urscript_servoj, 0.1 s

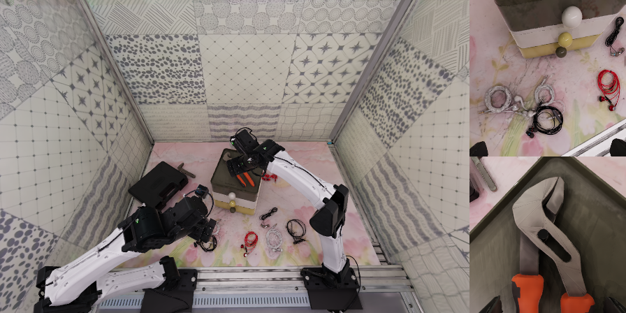R joints 45 117 123 -64 7 17, 374 41 235, 44 29 -85, 45 -89 -7, 77. L joints -60 51 68 -76 -20 -28, 145 171 258, 51 -26 -82, -45 -89 0, 93. Camera -101 57 878, 64 0 -77, -1 -100 0
servoj([0.7886, 2.0494, 2.1491, -1.1084, 0.1182, 0.2992]) # right
rq_move(44) # right
servoj([-1.0496, 0.8882, 1.1884, -1.3348, -0.3518, -0.4925]) # left
rq_move(0) # left

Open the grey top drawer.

servoj([0.7938, 2.0791, 2.3297, -1.2704, 0.1168, 0.3060]) # right
rq_move(42) # right
